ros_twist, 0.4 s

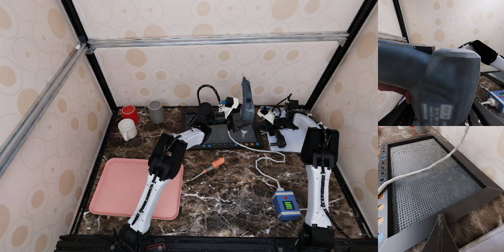R 568 -248 33, 32 74 -59, 91 -40 -1, 0. L 456 -134 243, -1 -99 16, -99 0 -11, 76. Camera -143 84 877, 65 3 -76, 2 -100 -3

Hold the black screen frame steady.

right_twist: {linear: {x: 0.000, y: 0.000, z: 0.000}, angular: {x: 0.00, y: 0.00, z: 0.00}}
right_gripper: {position: 0.000}
left_twist: {linear: {x: -0.003, y: 0.003, z: 0.000}, angular: {x: -0.01, y: -0.01, z: -0.01}}
left_gripper: {position: 0.036}
